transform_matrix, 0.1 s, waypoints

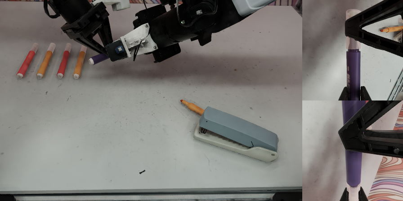R 347 16 94, 59 49 -64, 51 39 77, 14. L 306 79 98, -16 -54 -82, -66 -56 50, 14. Camera -142 9 411, 70 -4 -71, -2 -100 3
right matrix: -0.625 0.510 0.591 0.347 0.780 0.387 0.491 0.016 0.022 0.768 -0.640 0.094; gripper: 0.014
left matrix: 0.734 -0.660 -0.160 0.306 -0.624 -0.561 -0.545 0.079 0.270 0.500 -0.823 0.098; gripper: 0.014

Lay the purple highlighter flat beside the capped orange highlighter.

right matrix: -0.668 0.490 0.560 0.335 0.744 0.407 0.530 0.033 0.032 0.771 -0.636 0.093; gripper: 0.000
left matrix: 0.738 -0.656 -0.157 0.308 -0.617 -0.562 -0.550 0.077 0.273 0.503 -0.820 0.098; gripper: 0.000
